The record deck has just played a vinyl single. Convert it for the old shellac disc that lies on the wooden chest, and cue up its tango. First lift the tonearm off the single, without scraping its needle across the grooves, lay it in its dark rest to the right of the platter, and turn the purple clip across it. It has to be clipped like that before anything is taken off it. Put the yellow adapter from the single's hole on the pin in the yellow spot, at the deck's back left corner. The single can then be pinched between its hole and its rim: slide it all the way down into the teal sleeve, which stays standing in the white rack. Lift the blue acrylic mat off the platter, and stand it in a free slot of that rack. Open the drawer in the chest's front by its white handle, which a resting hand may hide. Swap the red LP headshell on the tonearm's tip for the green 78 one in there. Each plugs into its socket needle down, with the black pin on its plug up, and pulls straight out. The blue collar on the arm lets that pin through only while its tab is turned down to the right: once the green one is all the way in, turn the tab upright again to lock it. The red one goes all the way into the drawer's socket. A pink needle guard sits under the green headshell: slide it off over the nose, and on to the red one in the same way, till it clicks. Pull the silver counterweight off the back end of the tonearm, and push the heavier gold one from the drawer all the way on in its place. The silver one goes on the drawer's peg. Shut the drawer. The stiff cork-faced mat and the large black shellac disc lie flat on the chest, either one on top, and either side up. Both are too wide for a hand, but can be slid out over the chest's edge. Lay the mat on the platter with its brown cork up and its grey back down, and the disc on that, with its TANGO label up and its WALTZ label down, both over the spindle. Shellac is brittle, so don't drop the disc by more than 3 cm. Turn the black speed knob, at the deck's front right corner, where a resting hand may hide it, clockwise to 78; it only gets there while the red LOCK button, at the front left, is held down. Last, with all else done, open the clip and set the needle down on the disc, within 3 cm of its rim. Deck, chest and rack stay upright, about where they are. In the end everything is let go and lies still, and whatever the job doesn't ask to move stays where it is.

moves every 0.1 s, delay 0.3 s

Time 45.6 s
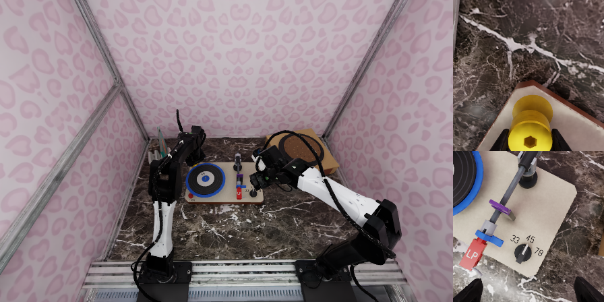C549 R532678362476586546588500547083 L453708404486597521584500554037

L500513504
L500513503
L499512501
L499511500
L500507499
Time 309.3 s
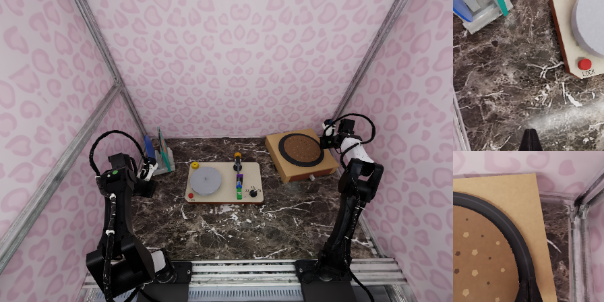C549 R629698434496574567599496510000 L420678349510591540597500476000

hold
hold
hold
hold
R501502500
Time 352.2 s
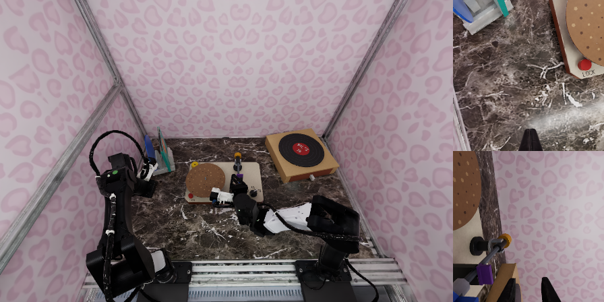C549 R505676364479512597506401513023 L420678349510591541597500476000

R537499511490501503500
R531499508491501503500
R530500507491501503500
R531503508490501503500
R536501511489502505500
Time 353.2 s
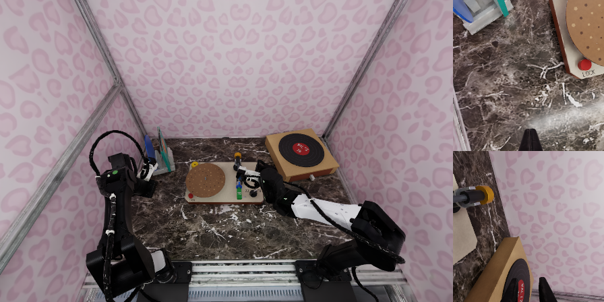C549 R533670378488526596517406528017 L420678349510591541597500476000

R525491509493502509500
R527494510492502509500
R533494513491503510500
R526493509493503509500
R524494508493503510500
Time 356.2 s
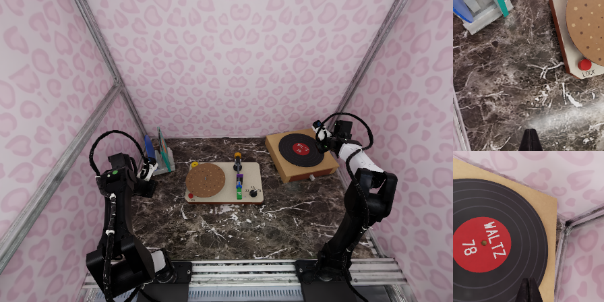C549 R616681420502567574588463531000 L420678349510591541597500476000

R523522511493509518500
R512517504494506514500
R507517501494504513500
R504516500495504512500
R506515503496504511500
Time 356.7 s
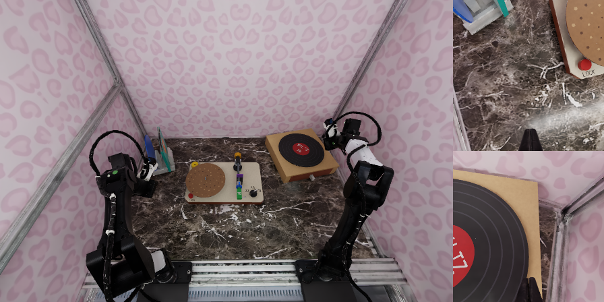C549 R631688427501571571596479520000 L420678349510591541597500476000

R504516502496503510500
R504515500496503509500
R501510498496502508500
R497509497497501506500
R495510496497500505500
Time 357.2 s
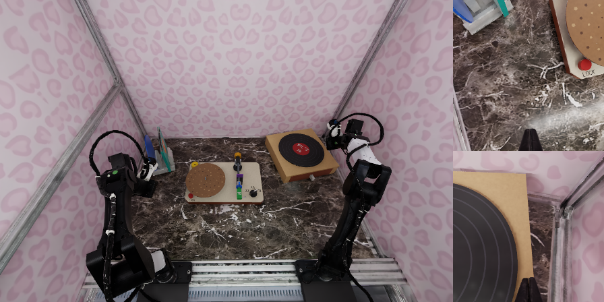C549 R635693430499572569598488515000 L420678349510591541597500476000

R494512496497499505500
R494515496497499505500
R495518496497499504500
R495517496498499504500
R495515496498500504500
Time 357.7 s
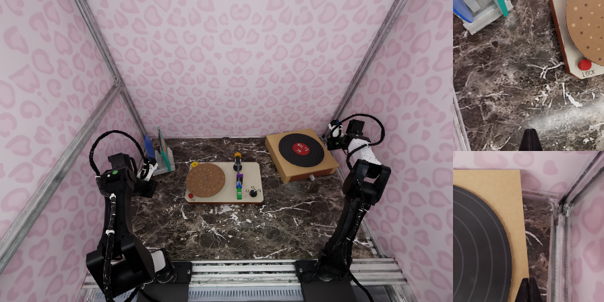C549 R637695430498573568599490513000 L420678349510591541597500476000

R495513496498500504500
R495510497498500504500
R495510496498499504500
R495510496498499504500
R496510496498499503500
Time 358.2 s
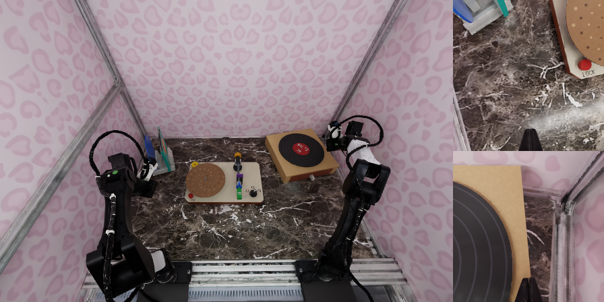C549 R637696430498573568599491513000 L420678349510591541597500476000

R497507497498500502500
R498504498
R499502499
hold
hold
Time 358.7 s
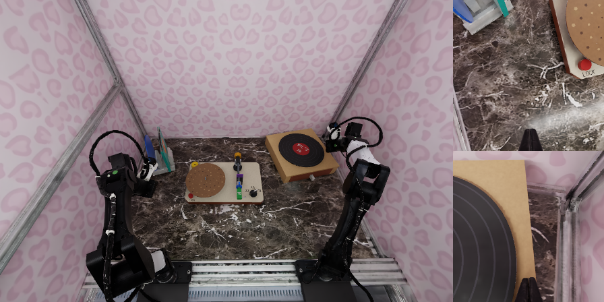C549 R636699429496574567599493513000 L420678349510591541597500476000

hold
R500505500
R500509500
R500512500
R500512501
R501509502
R501504503
R501503503
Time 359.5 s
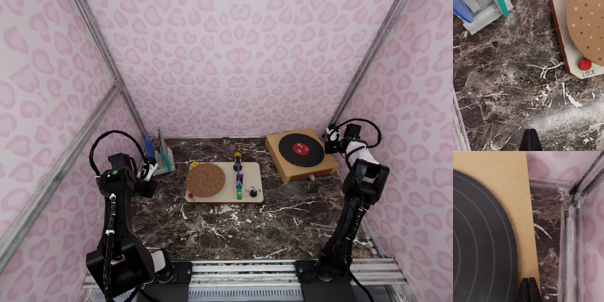C549 R635702428495575566599495513000 L420678349510591541597500476000

R501504503
R501506502
R501506501
R500506499
R500506499
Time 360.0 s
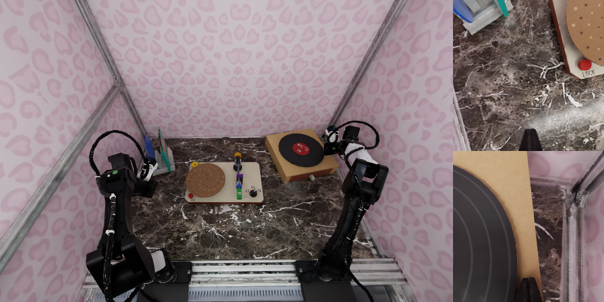C549 R635704429495574567599494513000 L420678349510591541597500476000

R500506499
R500506498
R500506498
R500506498
R500506498
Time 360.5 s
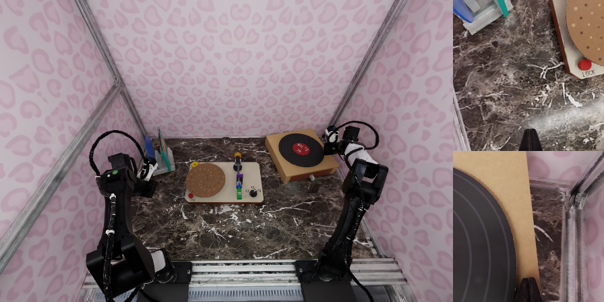C549 R635704429495573568599494513000 L420678349510591541597500476000

R500506498
R500506497
R501506497
R501505497
R497506498
R494506499498499500500
R491505500
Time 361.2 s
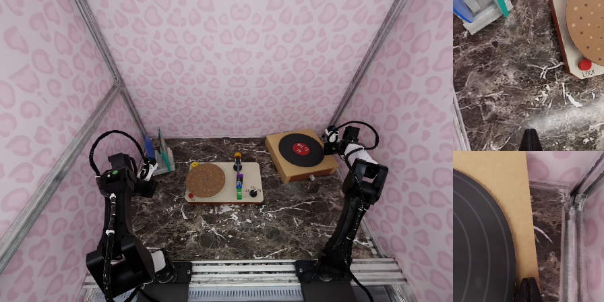C549 R636704430495573568599494513000 L420678349510591541597500476000

R490505500498498501500
R485505501498497501500
R481505503498496500500
R476505504498496500500
R472505505498495501500
R470505504498494501500
R470506503497494502500
R468506503497493502500
R466505503497493502500
R469505501497494503500
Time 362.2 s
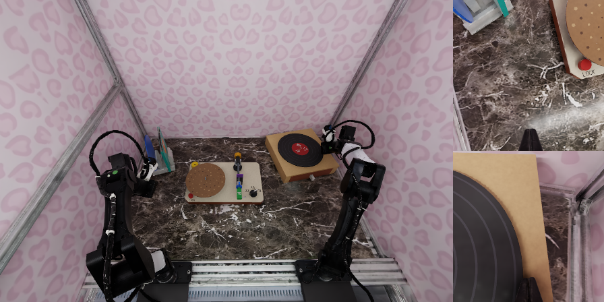C549 R632704431496573569598492515000 L420678349510591541597500476000

R471506500497494503500
R472506500497494503500
R472506499497494503500
R473506499497494503500
R473506499497494503500
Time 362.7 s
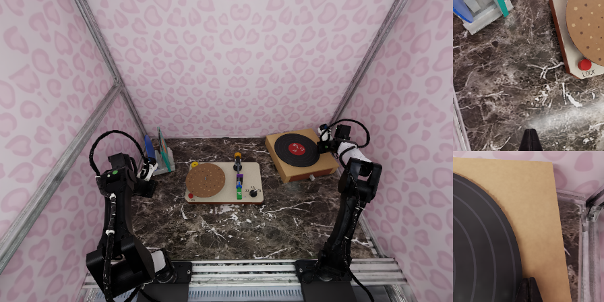C549 R627704433494572569598491518000 L420678349510591541597500476000

R472506499496494504500
R473505498496494504500
R474506498496494504500
R476505497496494504500
R476505497496494504500
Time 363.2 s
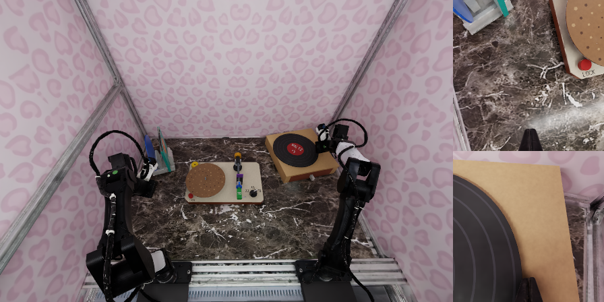C549 R625704434494572569598490519000 L420678349510591541597500476000

R476505497496494504500
R476506497496494504500
R478506497496495504500
R481505497497495503500
R483505497497496503500
R483505496497496503500
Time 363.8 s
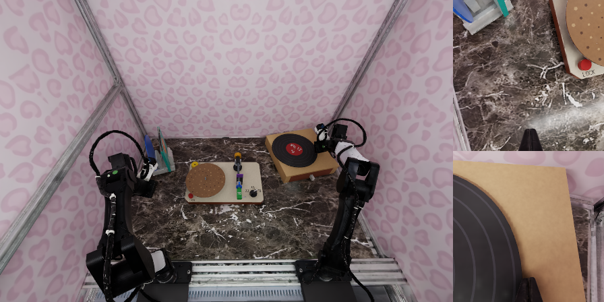C549 R623704434493572569597491520000 L420678349510591541597500476000

R480506497497495503500
R477506498497495503500
R473505498497494503500
R471506498497494503500
R470506498497493503500
R469506498496493503500
R469505498496493503500
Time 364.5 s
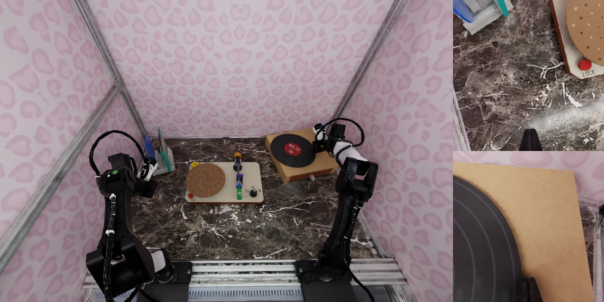C549 R621704435491572568597491522000 L420678349510591541597500476000

R468505498496493503500
R468505498497493503500
R468506498497493503500
R469506497497493503500
R470506497497494503500
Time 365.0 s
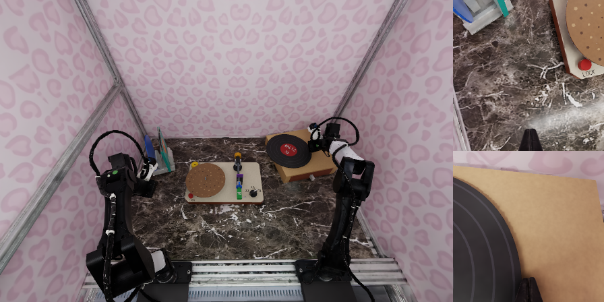C549 R614704436488573568596491526000 L420678349510591541597500476000

R475506496497494503500
R477506496497495503500
R478505495496495503500
R478506495496495503500
R479506495496495503500
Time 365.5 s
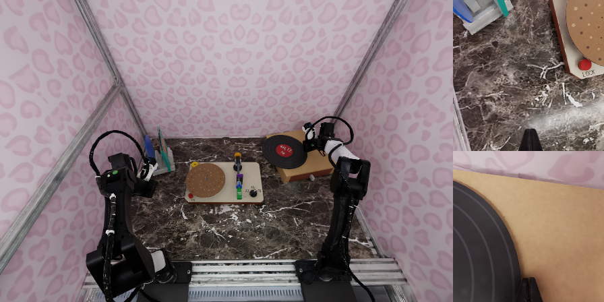C549 R607704437485573567595491531000 L420678349510591541597500476000

R478505495496495502500
R476505495496495502500
R478505495497495502500
R480505495497495502500
R484506495497496502500
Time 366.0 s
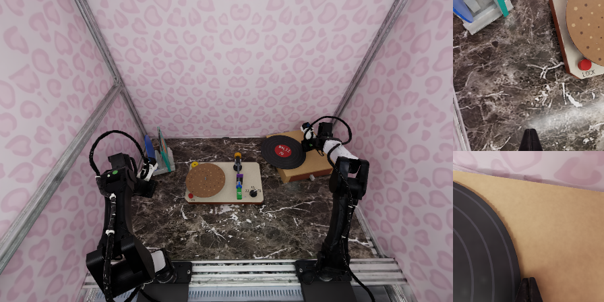C549 R605704437484573567594491532000 L420678349510591541597500476000

R487505494497497503500
R488505494497497502500
R488506494497497502500
R488505494497497502500
R488505495497497502500
R488505495497497502500
R493505494497498502500
R499505494497499502500
R505504493497500502500
R512503492496501503500
R516494487496502503500
R521486483496503502500
R521472474496503501500
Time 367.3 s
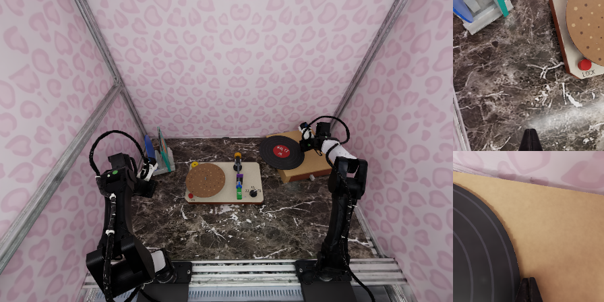C549 R603704437483573567594491533000 L420678349510591541597500476000

R523458466497503500500
R522439461499504499500
R518420465504503497500
R513422481508502496514
R505430486512509498508
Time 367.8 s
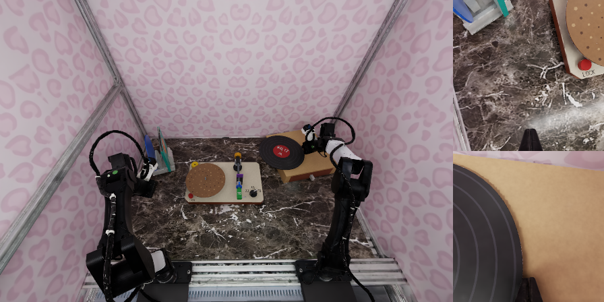C549 R605704429480577560594499533000 L420678349510591541597500476000

R499445486512517500500
R492457485512523502500
R490455495515526503500
R492451503520528503507
R496450506522530504507
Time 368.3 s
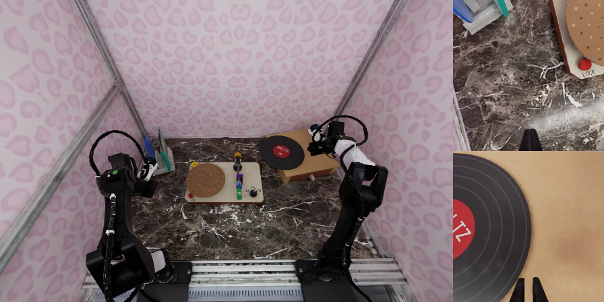C549 R605694415484581557597502525007 L420678349510591541597500476000

R497451507524530506509
R497450508526530507505
R497449509527530509507
R497447509528530510505
R497446510530529511506
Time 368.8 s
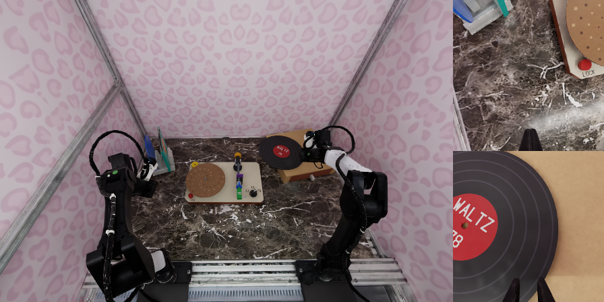C549 R595696407495580560600508497017 L420678349510591541597500476000

R497446510530528512500
R497446510531527513506
R496446510532527514505
R496446509532526515506
R496445509532526516500
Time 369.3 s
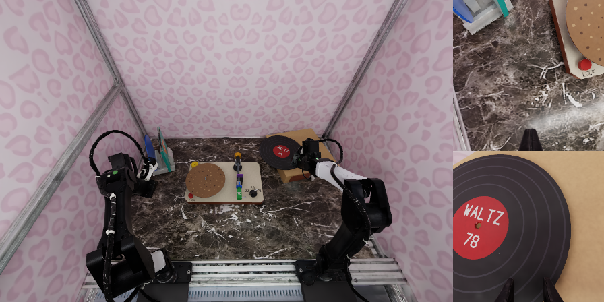C549 R587697401506573568594520471027 L420678349510591541597500476000

R496444509533525517505
R496445508533525518500
R496446507533524519505
R496446507533524521500
R496446507534523522500
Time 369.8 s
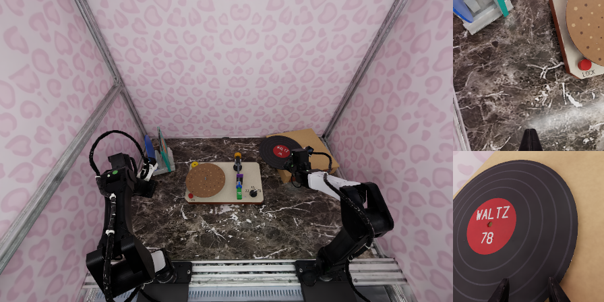C549 R579698397514564576580538454035 L420678349510591541597500476000

R495446506534523522500
R495447505534522523505
R495447505533522524505
R496449504533521524500
R496452503532521525500
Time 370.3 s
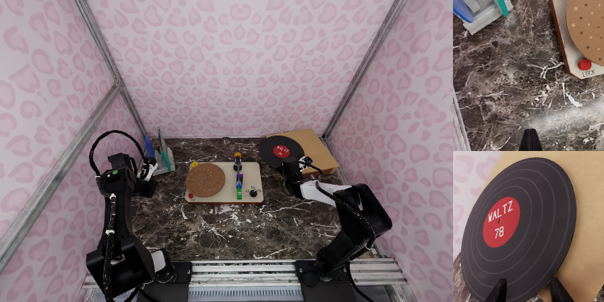C549 R573698393519553583560560447040 L420678349510591541597500476000

R496456502531520525500
R496460501530519526500
R496464500529518526500
R495465499528518527500
R496470500528517526500
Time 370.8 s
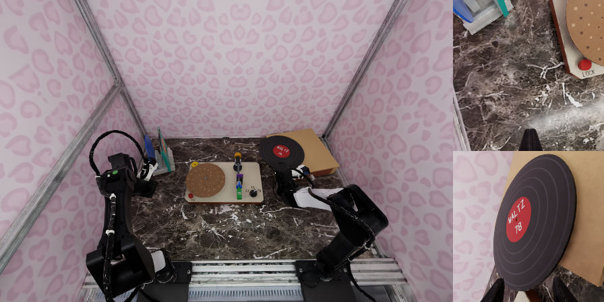C549 R566695389523540589535582454044 L420678349510591541597500476000

R497476500528516525500
R501486500526513520500
R503490502524510517500
R505480505521509514500
R506475509520507512500
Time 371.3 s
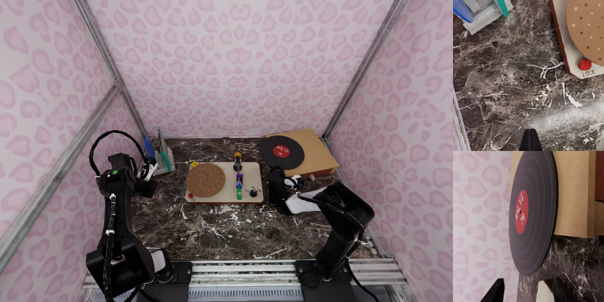C549 R560698386526530592510594467044 L420678349510591541597500476000

R505473511520506511500
R505481510517506509500
R507484508515506507500
R507476508514506507500
R508473510513506506500
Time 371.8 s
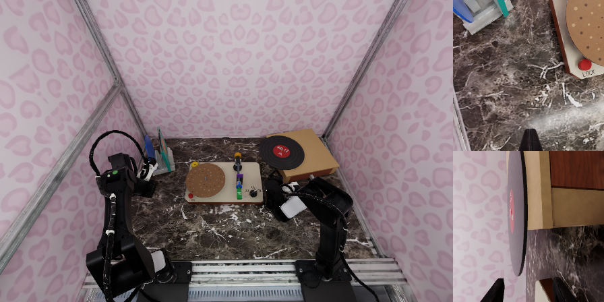C549 R559705385527523593502597476044 L420678349510591541597500476000

R508473511512506505500
R509478512511506504500
R509480514510505504500
R509478515511505504500
R507473515511505505500
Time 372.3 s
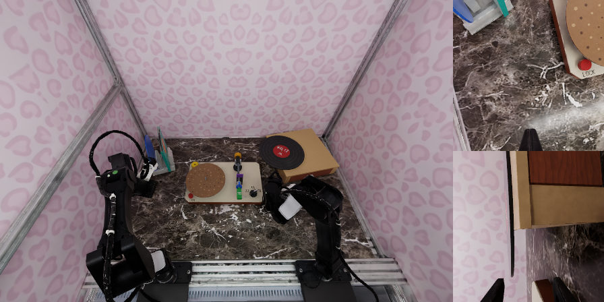C549 R559708386527521594500598478044 L420678349510591541597500476000

R505471514512504505500
R503470513511504505500
R503470513511504505500
R504471513511504504500
R504472512511504504500
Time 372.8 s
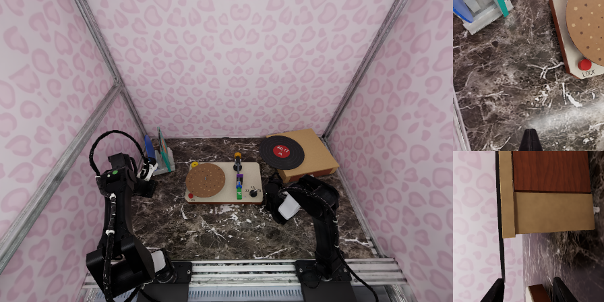C549 R561710386528521594500598478044 L420678349510591541597500476000

R504475510509503504500
R503481505507503503500
R503487502504502502500
R502489501503501501500
R501492501
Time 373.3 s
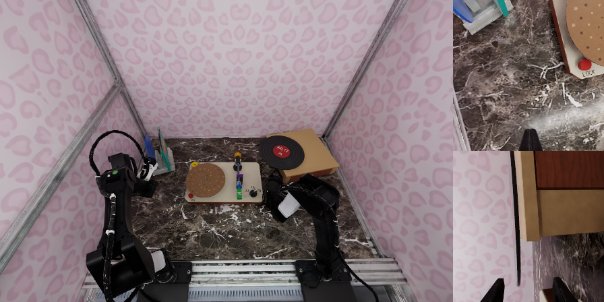C549 R561706389529516594497599484044 L420678349510591541597500476000

R500494501
hold
hold
hold
hold
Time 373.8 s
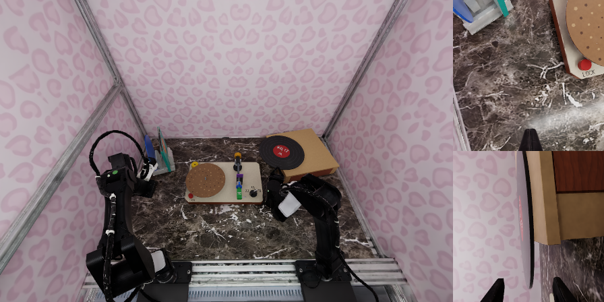C549 R562703389530513594496599488044 L420678349510591541597500476000

R502502505
R504503510
R505504514500500500500
R503508514
R501512511498498498500
R500517509497497498500
R499517506497497498500
R500515506497498498500
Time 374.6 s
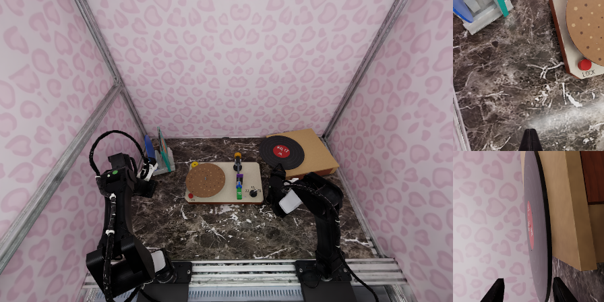C549 R564700394532510594493599491044 L420678349510591541597500476000

R499514506497498498500
R500514508498498499500
R500516507497498499500
R499516504497498498500
R497514501497497498500
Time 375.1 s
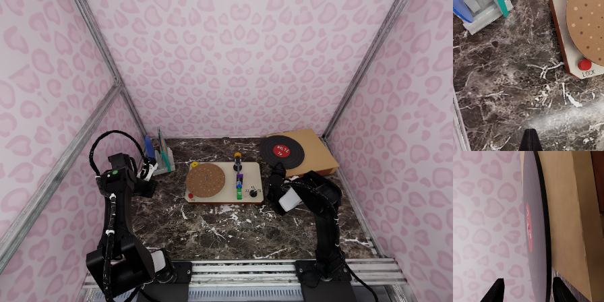C549 R565701396533510594494599491044 L420678349510591541597500476000

R496514500497497499500
R497514500497498499500
R497514500497498499460
R498512500498498499460
R498507500499499500479
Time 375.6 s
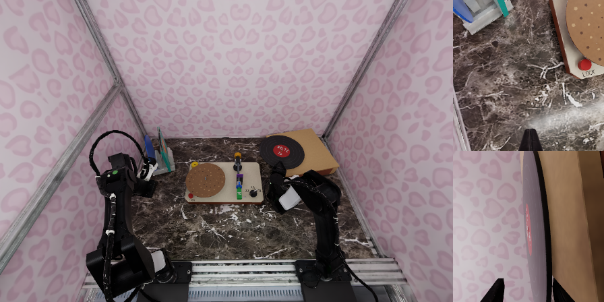C549 R566701398532510594495599491044 L420678349510591541597500476000

R499503500499499500495
R499503500
R499503500
R499503500
R499503500
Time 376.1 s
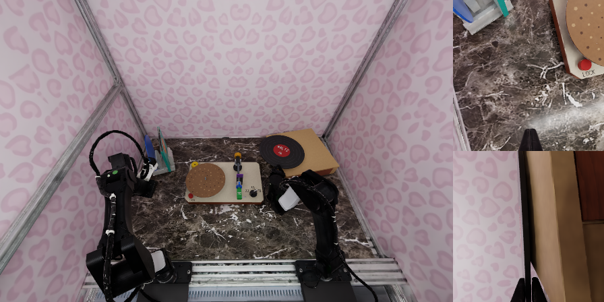C549 R565704398532511594495599490005 L420678349510591541597500476000

R499503500
R499503500
R499503500
R499503500
R500503500
R500503500
R499503500
R499503499
R499503499
R499503499
R499503499
R500503499
R500503499
R500503499
R499503499
R500503499
R500503499
R500503499
R500503499
R500503499
R500502499
R499502499
R500503499
R500496499
R500490499501500499496
R500479499503500499496
R501472498504501498496
R499456495506501496496
R496441492508501494496
R489429490507500488496
R483425488506499482497
R480422488505499478497
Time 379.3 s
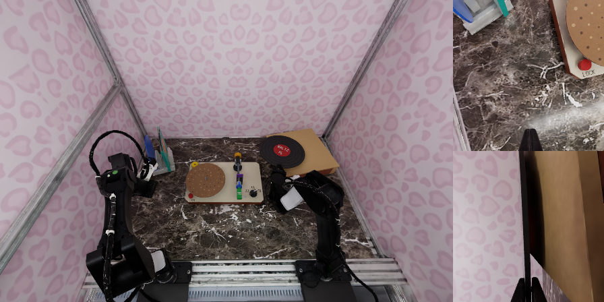C549 R566700397530513595497599487005 L420678349510591541597500476000

R490429493509502486497
R493423494511503486497
R493419495512504485497
R495422497514505490497
R499424501518506498497
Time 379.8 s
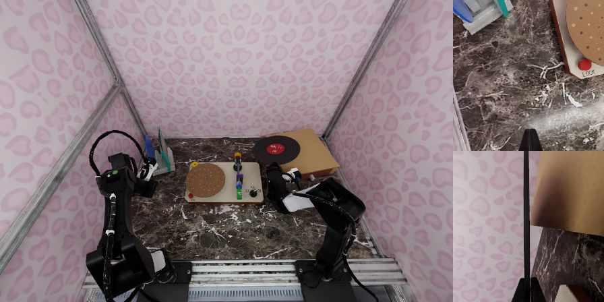C549 R557690392521517596524595478004 L420678349510591541597500476000

R499420500517506496497
R502426500517507499497
R503426501519508502497
R498417499520507500497
R501422500519508501497
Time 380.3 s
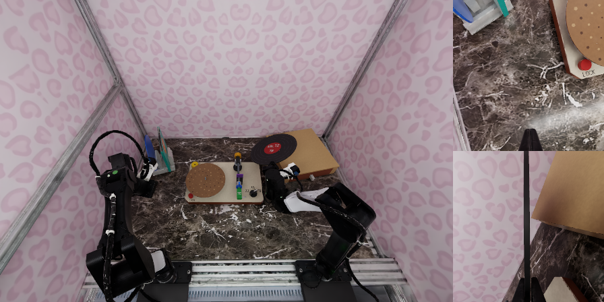C549 R552685389518520596545586474004 L420678349510591541597500476000

R503424500520508504497
R507428502521509508497
R503421499519508502497
R502422499520508503497
R503421500521508505497
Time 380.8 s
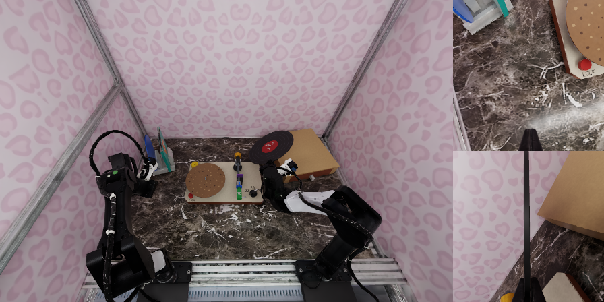C549 R549680388516520597555580475004 L420678349510591541597500476000

R507426502522509509497
R503421499520508503497
R503422499520508504497
R504422499521508506497
R508425501521509510497
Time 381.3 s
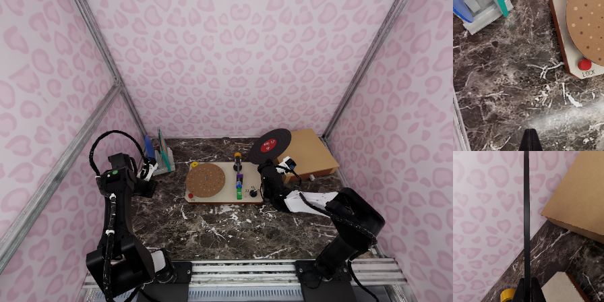C549 R547677388514520597562574475004 L420678349510591541597500476000

R503420498519508503497
R503421498520508504497
R504421498521508507497
R509426500521509510497
R504422497519508504497
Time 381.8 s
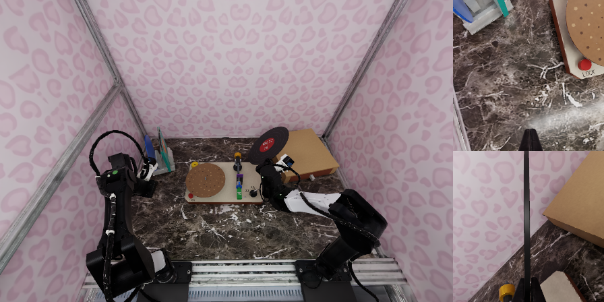C549 R544674387513520597570568477004 L420678349510591541597500476000

R504422498520508505497
R505422498521508508497
R509425499521509511497
R512429500521510512497
R504421497520508506497
